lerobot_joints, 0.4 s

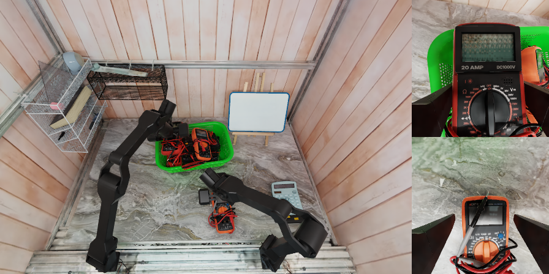R joints 45 84 51 -43 13 39, 230 -128 65, 32 1 -95, 8 -100 1, 86. L joints -24 129 128 -63 -2 -27, 490 89 160, 41 -15 -90, 1 -99 17, 82. Camera -116 -59 907, 63 -1 -78, -1 -100 0
{"right_j1.pos": 45.0, "right_j2.pos": 84.2, "right_j3.pos": 50.8, "right_j4.pos": -42.6, "right_j5.pos": 12.8, "right_j6.pos": 38.6, "right_grip.pos": 100, "left_j1.pos": -24.2, "left_j2.pos": 129.0, "left_j3.pos": 127.8, "left_j4.pos": -63.2, "left_j5.pos": -1.6, "left_j6.pos": -26.7, "left_grip.pos": 95}

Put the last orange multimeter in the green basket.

{"right_j1.pos": 44.9, "right_j2.pos": 85.3, "right_j3.pos": 49.0, "right_j4.pos": -39.7, "right_j5.pos": 12.7, "right_j6.pos": 38.3, "right_grip.pos": 100, "left_j1.pos": -24.1, "left_j2.pos": 128.9, "left_j3.pos": 125.0, "left_j4.pos": -61.0, "left_j5.pos": -1.3, "left_j6.pos": -26.6, "left_grip.pos": 49}
